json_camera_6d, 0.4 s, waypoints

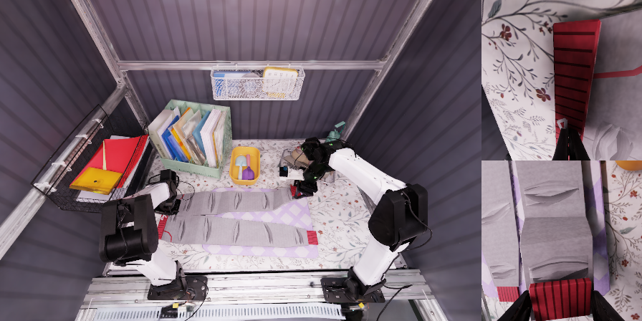R 233 125 742, -30 66 69, 17 -67 72, 54. L -339 233 803, -38 57 73, 92 28 27, 0. Camera 798, 0 -63 -78
{"right": {"position": [0.233, 0.125, 0.742], "rotation": [-0.937, -0.336, -0.093, 0.170, -0.673, 0.720], "gripper": 0.054}, "left": {"position": [-0.339, 0.233, 0.803], "rotation": [0.050, -0.777, 0.628, 0.923, 0.276, 0.268], "gripper": 0.000}}

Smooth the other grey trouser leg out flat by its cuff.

{"right": {"position": [0.283, 0.157, 0.780], "rotation": [-0.924, -0.272, -0.269, 0.018, -0.734, 0.679], "gripper": 0.052}, "left": {"position": [-0.334, 0.246, 0.805], "rotation": [0.048, -0.767, 0.640, 0.930, 0.269, 0.252], "gripper": 0.000}}
